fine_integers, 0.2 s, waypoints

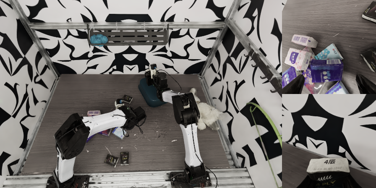R 643 -131 125, 91 37 -18, 38 -93 2, 38. L 314 85 87, 55 45 -71, 29 -89 -35, 87. Camera -117 -31 879, 61 -4 -79, -4 -100 2
64275,-13087,12497,-22005,-4521,-18470,3816,31417,8460,8689,-25481,-2277,-8748,8680

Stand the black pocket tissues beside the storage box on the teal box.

64260,-13164,11813,-21938,-4303,-18456,3246,31169,9186,8282,-25224,-2154,-8492,8654
